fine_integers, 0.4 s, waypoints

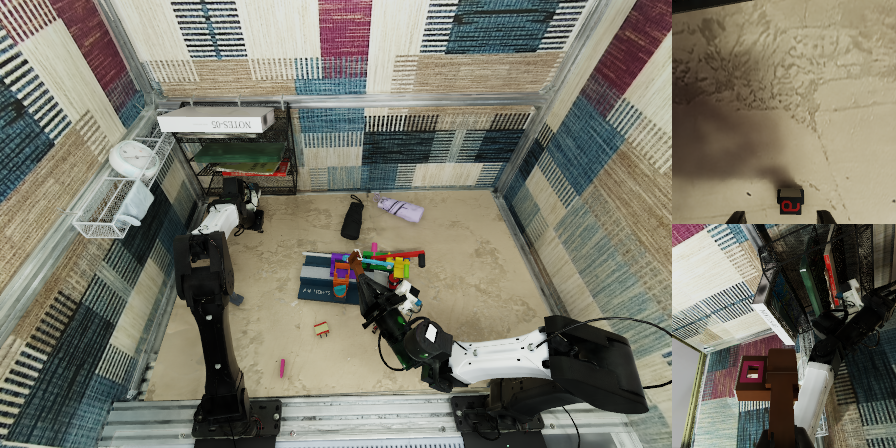R 225 8 255, 86 49 15, -7 41 -91, 12. L 562 336 61, 53 -9 -84, -19 -98 -2, 35. Camera -109 69 863, 63 0 -78, -2 -100 -1
22474,815,25489,-10770,9537,-5377,1178,56159,33601,6096,29679,-2882,8630,3453

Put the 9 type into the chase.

22490,811,25508,-10784,9546,-5370,586,56226,33280,2571,29730,-2793,8107,3456
